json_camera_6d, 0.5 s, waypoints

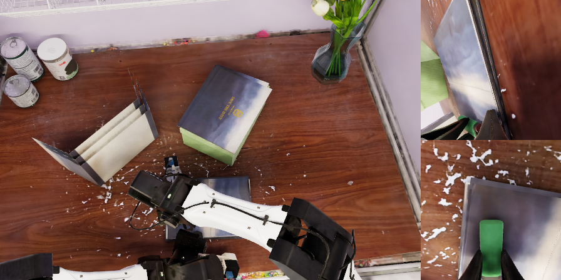R -74 165 858, -6 20 98, 98 -18 10, 23. L -31 230 837, 24 -28 93, -22 91 34, 0. Camera 874, -2 -43 -90
{"right": {"position": [-0.074, 0.165, 0.858], "rotation": [-0.194, -0.964, 0.184, 0.979, -0.179, 0.098], "gripper": 0.023}, "left": {"position": [-0.031, 0.230, 0.837], "rotation": [0.945, 0.287, -0.158, -0.221, 0.915, 0.338], "gripper": 0.000}}

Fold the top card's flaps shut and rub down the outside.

{"right": {"position": [-0.031, 0.162, 0.858], "rotation": [-0.210, -0.959, 0.192, 0.976, -0.217, -0.013], "gripper": 0.000}, "left": {"position": [-0.049, 0.249, 0.851], "rotation": [0.938, 0.328, -0.109, -0.292, 0.920, 0.260], "gripper": 0.000}}
